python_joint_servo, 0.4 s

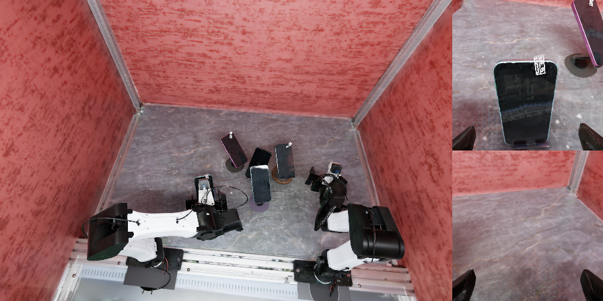R joints -1 92 14 62 8 4, 369 -335 89, 95 -16 -27, -17 -99 -1, 95. L joints -70 78 44 -47 -58 -79, 211 138 128, 83 21 -52, 24 -97 0, 95. Camera -119 45 961, 54 3 -84, 8 -100 1
right.servo_j([-0.015, 1.599, 0.243, 1.081, 0.134, 0.072])
right.gripper.move(0.095)
left.servo_j([-1.225, 1.358, 0.772, -0.820, -1.010, -1.377])
left.gripper.move(0.095)

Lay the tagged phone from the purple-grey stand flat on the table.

left.servo_j([-1.256, 1.429, 0.813, -0.918, -1.070, -1.488])
